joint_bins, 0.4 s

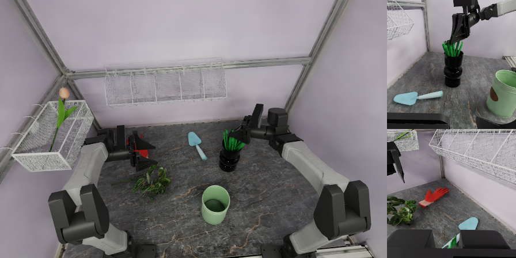R joints 9 92 72 -4 -53 -16, 408 -108 235, 41 88 -24, 90 -44 -6, 4. L joints 14 90 73 -64 80 81, 317 217 221, 26 -95 -18, -96 -27 2, 74. Camera -96 43 858, 66 1 -75, 0 -100 -2

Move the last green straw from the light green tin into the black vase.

128 128 129 126 128 126 67 128 128 128 128 128 128 254
